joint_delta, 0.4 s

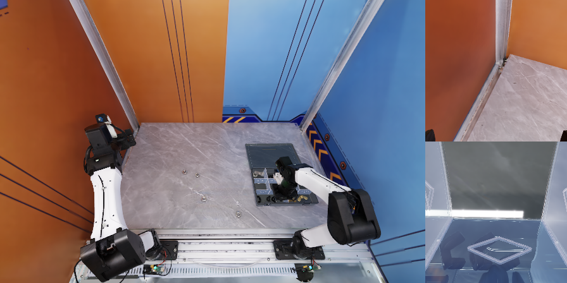R joints 8 85 47 -53 0 6, 216 -272 39, -2 0 -100, 3 -100 0, 21. L joints 23 70 72 -27 1 1, 359 455 338, 84 34 -43, 38 -93 -1, 95. Camera -123 56 875, 65 0 -76, 0 -100 0

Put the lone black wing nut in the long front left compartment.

R500500505501500499479
